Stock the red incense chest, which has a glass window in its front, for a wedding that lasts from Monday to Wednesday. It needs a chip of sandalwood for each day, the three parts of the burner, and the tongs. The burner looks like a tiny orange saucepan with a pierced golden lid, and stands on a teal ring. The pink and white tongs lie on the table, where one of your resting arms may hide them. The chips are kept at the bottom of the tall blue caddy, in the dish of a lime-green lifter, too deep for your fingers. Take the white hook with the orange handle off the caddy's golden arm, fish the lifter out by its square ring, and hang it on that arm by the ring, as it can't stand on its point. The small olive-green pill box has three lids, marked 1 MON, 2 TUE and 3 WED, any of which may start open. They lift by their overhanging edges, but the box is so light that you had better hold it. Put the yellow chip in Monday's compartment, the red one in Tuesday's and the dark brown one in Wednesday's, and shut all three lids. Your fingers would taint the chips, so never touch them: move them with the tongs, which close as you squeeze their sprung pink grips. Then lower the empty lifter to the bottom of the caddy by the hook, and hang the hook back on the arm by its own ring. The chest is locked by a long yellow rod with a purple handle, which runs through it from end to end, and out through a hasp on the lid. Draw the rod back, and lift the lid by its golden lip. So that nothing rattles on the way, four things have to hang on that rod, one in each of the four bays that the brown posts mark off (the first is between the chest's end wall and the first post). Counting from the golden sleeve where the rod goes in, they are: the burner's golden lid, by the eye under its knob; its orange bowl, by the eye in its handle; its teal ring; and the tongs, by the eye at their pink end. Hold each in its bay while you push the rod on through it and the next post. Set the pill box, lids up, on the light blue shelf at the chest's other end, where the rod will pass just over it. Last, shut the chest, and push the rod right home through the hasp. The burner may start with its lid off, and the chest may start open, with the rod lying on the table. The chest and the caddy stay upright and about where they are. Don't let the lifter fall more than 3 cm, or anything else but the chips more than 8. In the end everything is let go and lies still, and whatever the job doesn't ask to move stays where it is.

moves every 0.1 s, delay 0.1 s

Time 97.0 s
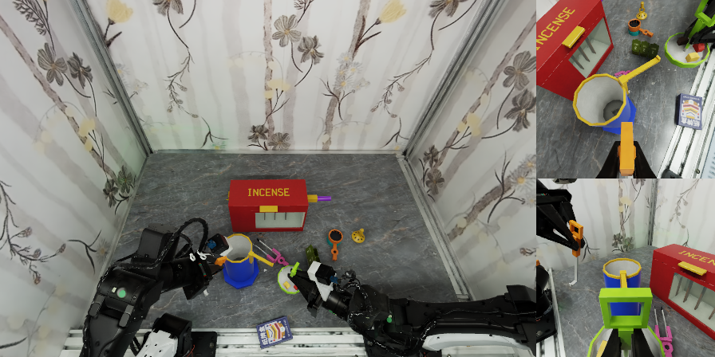C551 R517675312415508553553502585009 L473669315557571541550509414012

R494517500502492502500 L487532487491508504490
R492510500502494503500 L489529488489505502490
R492508503501496503500 L489528490488502500490
R494508503501497502500 L491524490488501499490
R497502500501497502500 L498516488491503498490
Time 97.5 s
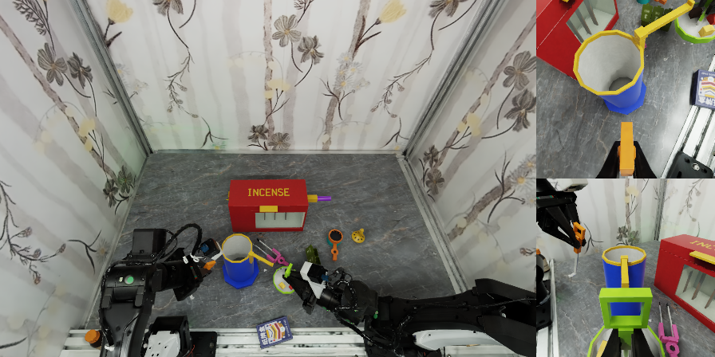C551 R514684315413511549549501587009 L464681316550578538551509415012

R496501501501498502500 L504509486492504497490
R495502502 L507505486493504496490
R493504503501499501500 L508503486493504496490
R493502503501499501500 L508503486493503496490
R492496503 L508503486493503496490
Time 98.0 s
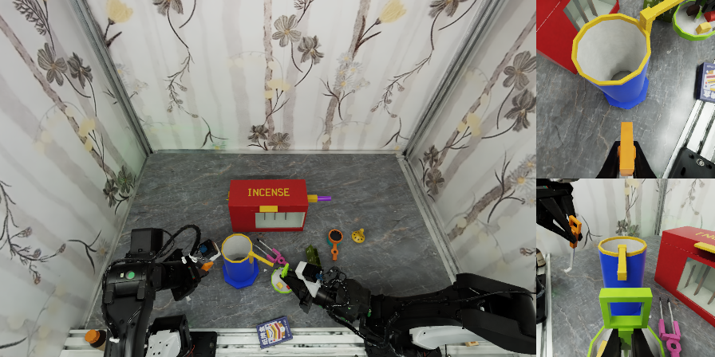C551 R513688316414514548549500587009 L463683316549579537551509414012

R492494504502499503500 L506503488493502496490
R492495503501499502500 L505503491494502497490
R493496502 L503502494496501498490
R495495501 L502501497
R497497500
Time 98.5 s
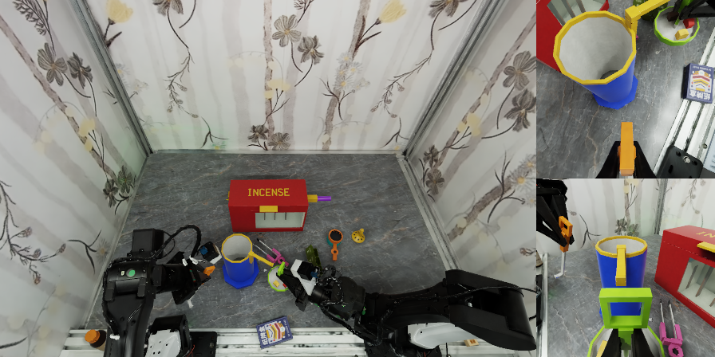C551 R511689318414514549549500587009 L464684313552579531549501413012

R498496499
R498495499
R498495499
R498495499
R498496499
R499497499
R499498500
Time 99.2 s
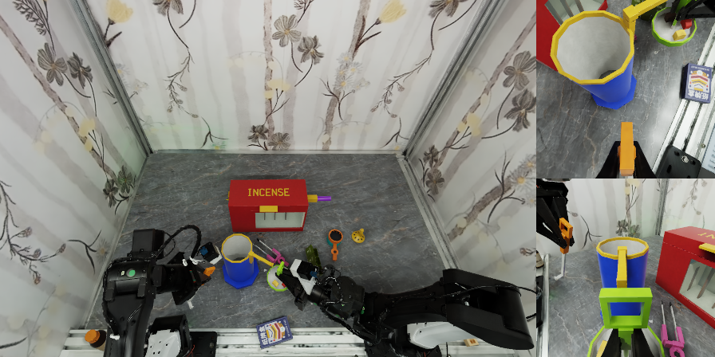C551 R510688318413513548549500587009 L465684313553579530549501413012

hold
hold
hold
hold
R496499500501499500500
R493498501501498501500
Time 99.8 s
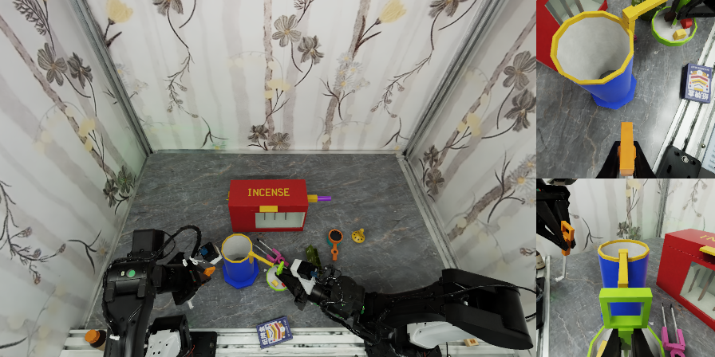C551 R510688318413512548548500588009 L465684313553579531549501413012

R491499503501497501500
R491499504
R491499504
R490499503
R490498503
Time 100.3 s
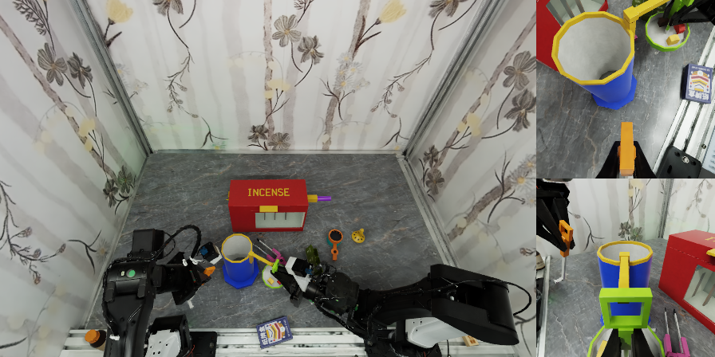C551 R506688320412512546546500589009 L465684313553579531549501413012

R492499503
R494499503
R495500503
R494501504
R495501503
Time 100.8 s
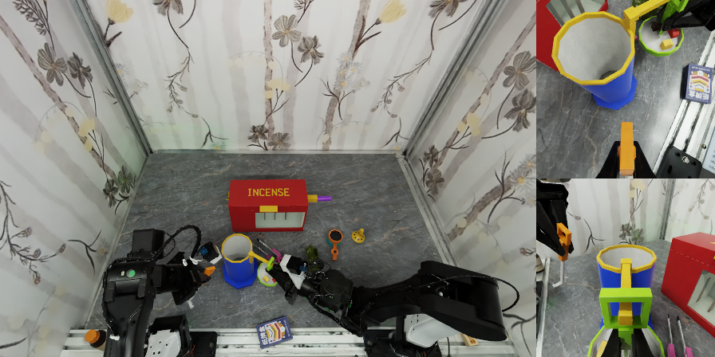C551 R503688321412511546546500589009 L465684313553579531549501413012

R497500501
R499500500
hold
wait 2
R499501500500501501500
R499505500
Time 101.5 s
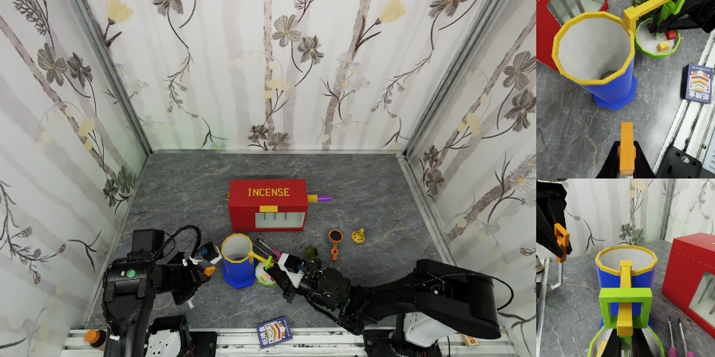C551 R502688322412511546546500589009 L465684313553579531549501413012

R499507500500501499500
R500506501
R501502501
hold
hold
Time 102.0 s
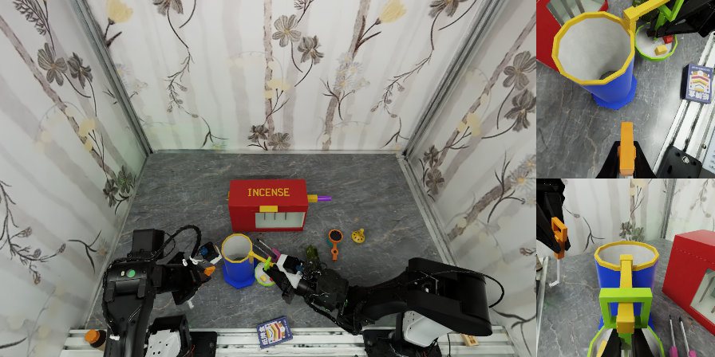C551 R502690322412512546546500589009 L465684313553579531549501413012

hold
hold
hold
R501502501
R501502501
hold
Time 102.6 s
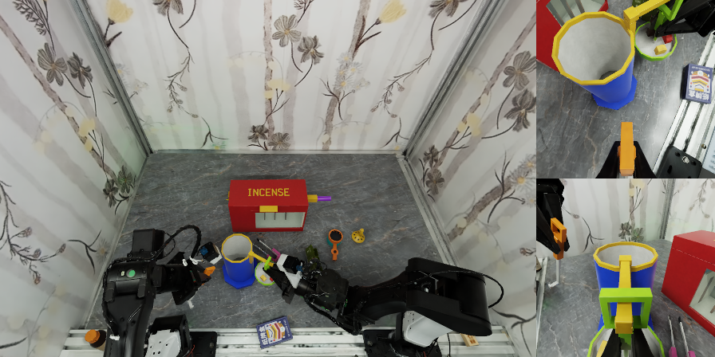C551 R502690322412511546546500589009 L465684313553579531549501413012

hold
hold
R501501499500500500520
R501500499500500500520
R501501499500500500513
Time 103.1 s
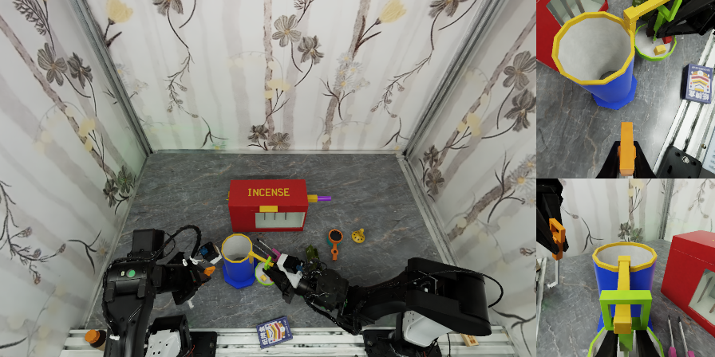C551 R502690322412511546547500588022 L465684313553579531549501413012

R501504499
R501504499
R501504499
R501505499
R501504499
R501504499
R501504499
R501504499
R501504499
R501503499
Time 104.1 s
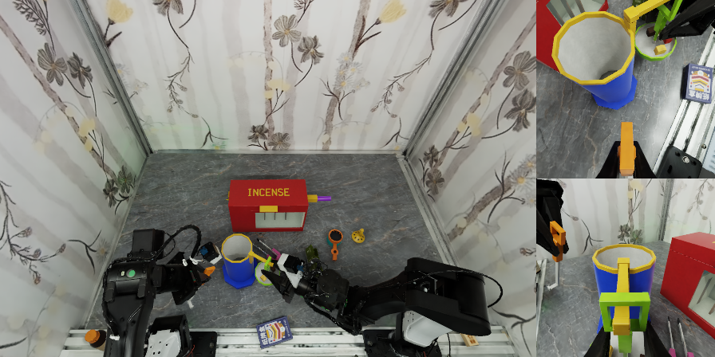C551 R502690322412510547547500588029 L465684313553579531549501413012

R500502500
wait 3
R508502496499500498500
R516503492499500497500
R524504488498500496500
R525501487498500497500
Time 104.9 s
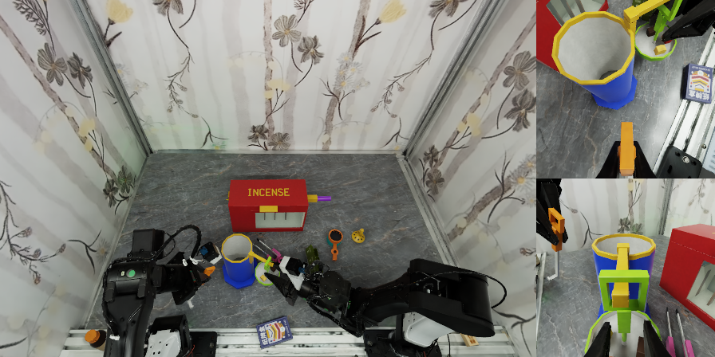C551 R505692321413514546547499588029 L465684313553579531549501413012

R525502487497500496500
R525506488496500493500
R524502494494501493500
R522497500493502493500
R522495504491503492506
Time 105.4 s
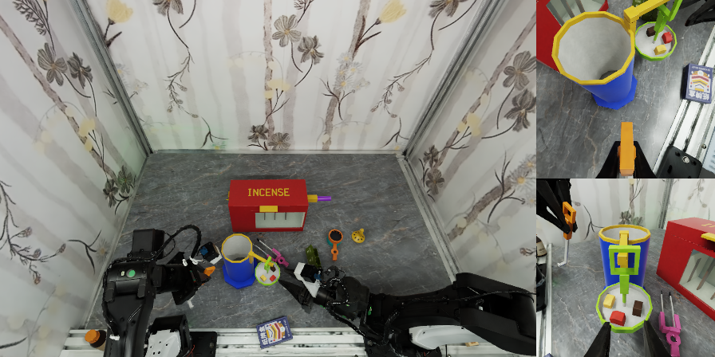C551 R514691316413519545546499589029 L465684313553579531549501413012

R521497505490502491506
R518491507490501492507
R514483506491499494500
R508483517492499493508
R503485527492500493506
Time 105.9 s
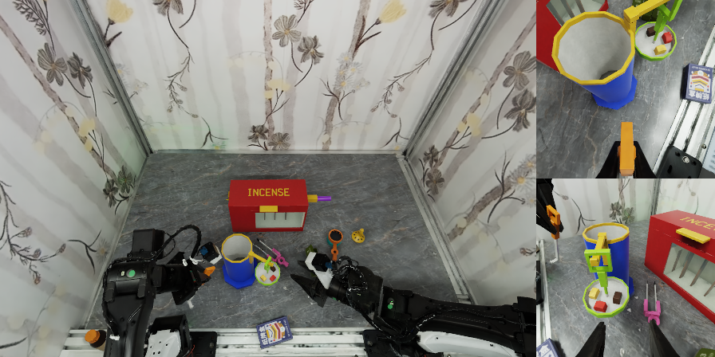C551 R523686320417528548550502586039 L465684313553579531549501413012

R499492522494500494500
R493507517494497492500
R488518515494496490500
R485523521493496488500
R485521525494497488507
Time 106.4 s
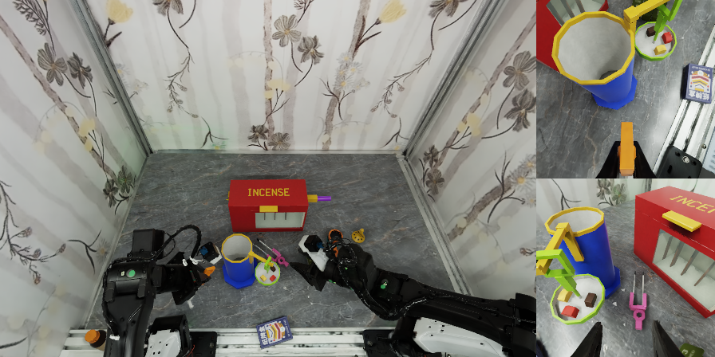C551 R522691330423544547553503585043 L465684313553579531549501413012

R484517525495497490507
R483518525495496490500
R487509516497497494500
R488509520497499494500
R487509524497501494500
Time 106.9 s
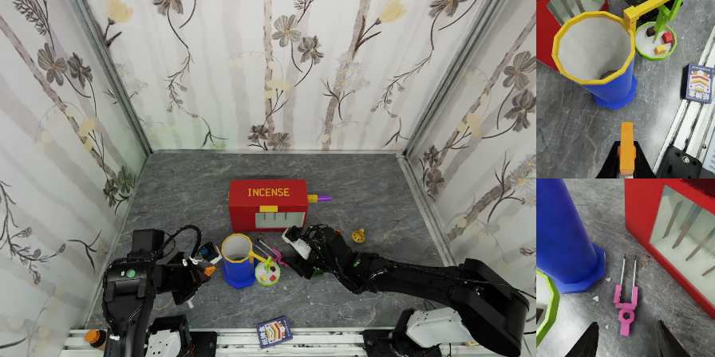C551 R518703339433561542553501585050 L465684313553579531549501413012

R484512532496502493500
R488511528497502494500
R489510518497502495517
R488509511498501496517
R487509508498501497509
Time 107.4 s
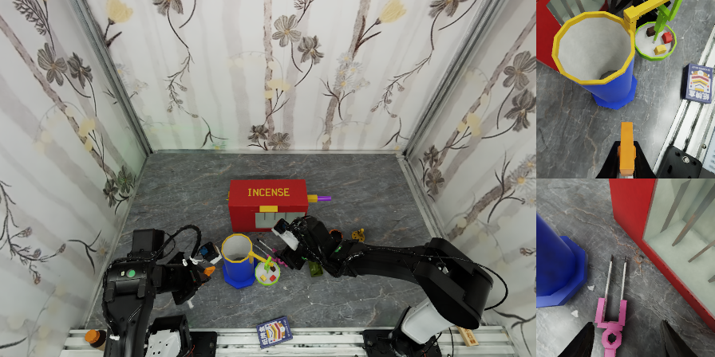C551 R514711347439569540555500584062 L465684313553579531549501413012

R488508508498501497500
R489505505
R488501505499500499500
R489500504
R489499505499501500500
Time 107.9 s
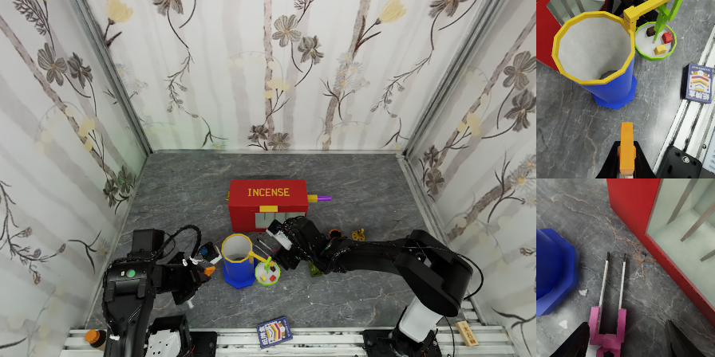C551 R511716349443573538555499583066 L465684313553579531549501413012

R490500504499501499500
R490501504
R492499503
R494497503
R494494503
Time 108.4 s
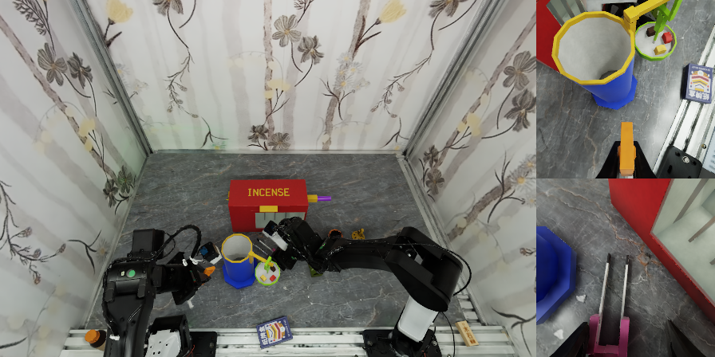C551 R509719349445575538555498584066 L465684313553579531549501413012

R494493503
R494493503
R494494503
R495495502
R498498500
hold
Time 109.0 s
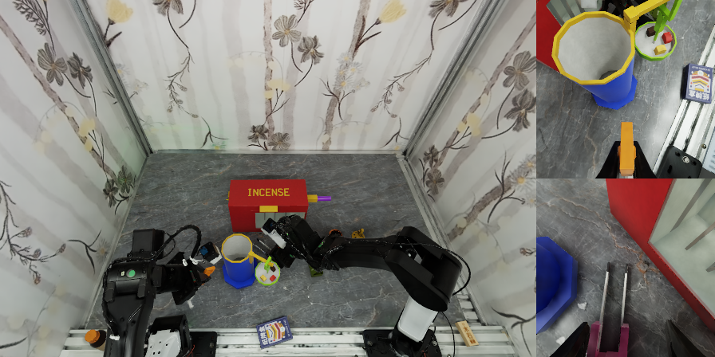C551 R508717350444573539556499583066 L465684313553579531549501413012

hold
hold
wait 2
R497501499
R494502497501500502500
R494506496
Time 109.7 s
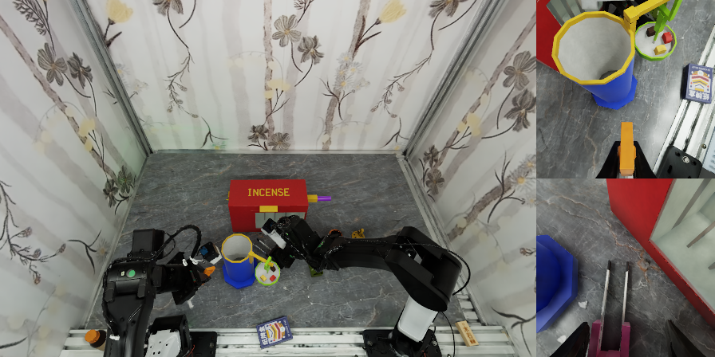C551 R508718350445574538556500583066 L465684313553579531549501413012

R496508496
R500510498
R503512498502500501500
R506513497
R507513496500500499500
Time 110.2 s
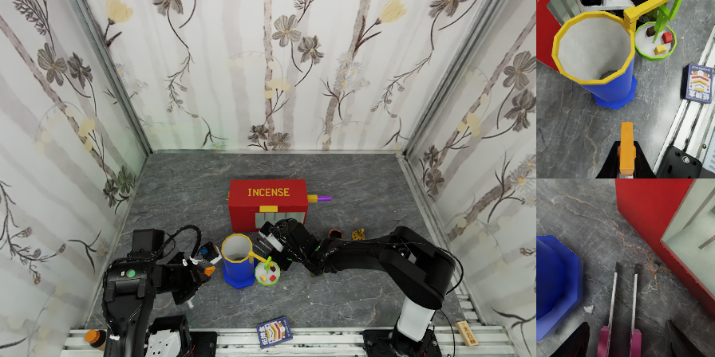C551 R506720348443573538555500583066 L465684313553579531549501413012

R508511495
R508511494
R509512494
R507509496
R505507497
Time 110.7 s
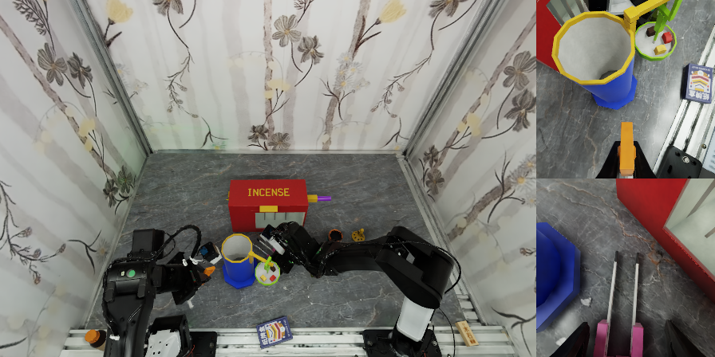C551 R507723347444574537555500583066 L465684313553579531549501413012

R504505498
R504505498
R505506497
R505506497
R504505497
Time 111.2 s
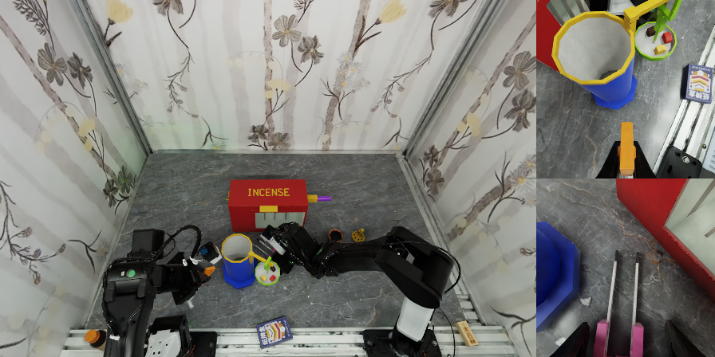C551 R507723347444573538555500583066 L465684313553579531549501413012

R502503499
hold
hold
hold
hold
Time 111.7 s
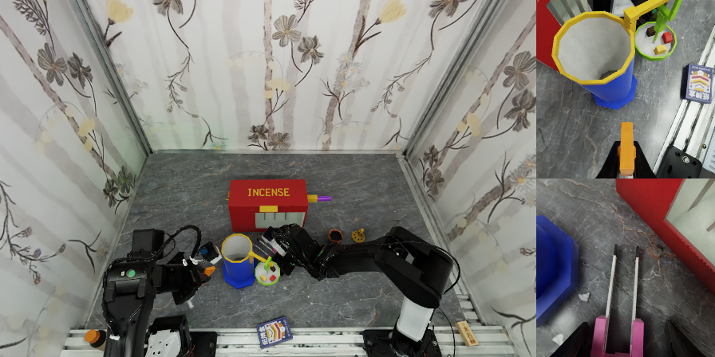C551 R508724347444573538556500583066 L465684313553579531549501413012

R501501499500500499467
R501500499500500499467
R501500500499500499482
hold
hold
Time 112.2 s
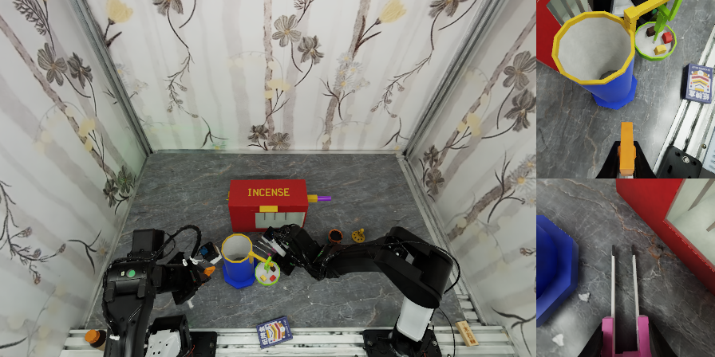C551 R508724347444573538556499583035 L465684313553579531549501413012

hold
hold
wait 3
R506496496498498496500
R510491493497497494500
R517470492499496496500
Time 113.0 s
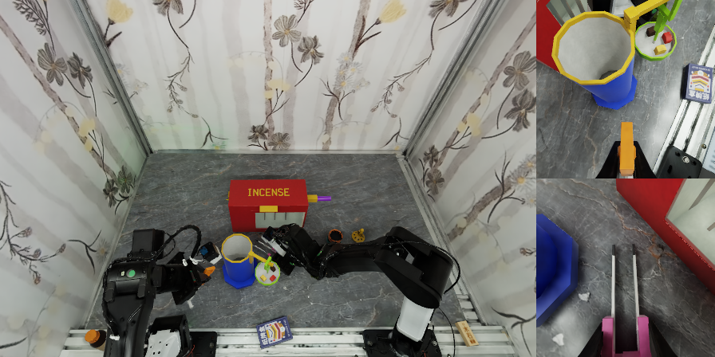C551 R508724346445575537555499583035 L465684313553579531549501413012

R520449493502495500500
R528437488502494501500
R535437481501493499500
R538448469496494496500
R537458462493495494500
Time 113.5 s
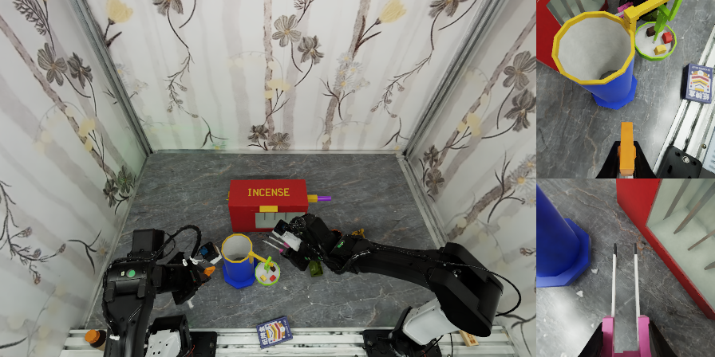C551 R519706342447577535552497585035 L465684313553579531549501413012

R532469460490497493500
R527474460489498493500
R521480465490499494500
R519483462489500494500
R519483460488501494500
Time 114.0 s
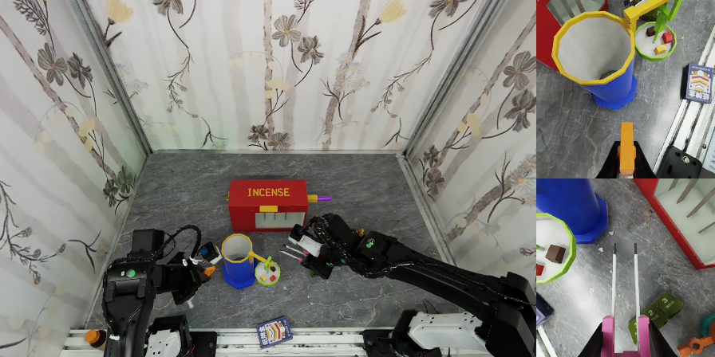C551 R531695330455586525550501587035 L465684313553579531549501413012

R518482462489502495500
R520480463489505494500
R522479462488508493500
R521480466490509494500
R507476466491509493500
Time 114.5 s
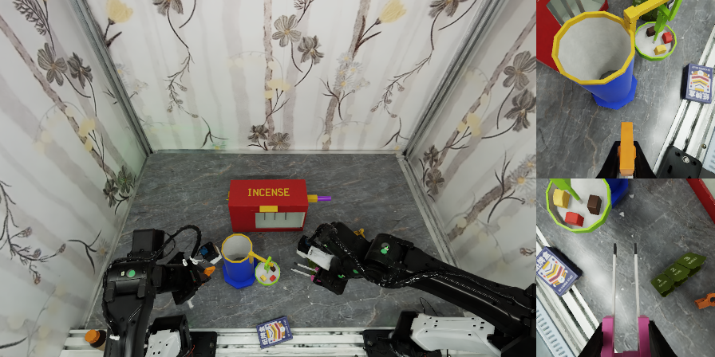C551 R538689315464592513552508585035 L465684313553579531549501413012

R494473465493509491500
R476473473495511489500
R468480484496515487500
R474489495498517488500
R476493500500514492500
